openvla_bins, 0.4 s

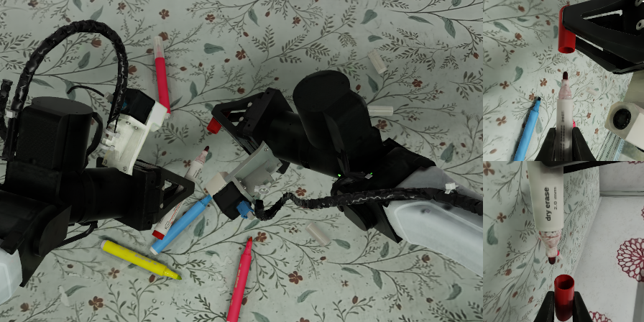R -20 -56 670, -77 -28 58, -42 -46 -78, 15. L -78 32 648, 70 -3 71, 71 18 -68, 15. Camera 750, 0 -26 -97

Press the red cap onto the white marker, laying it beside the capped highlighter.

128 128 128 128 128 128 0 128 128 127 128 129 127 0
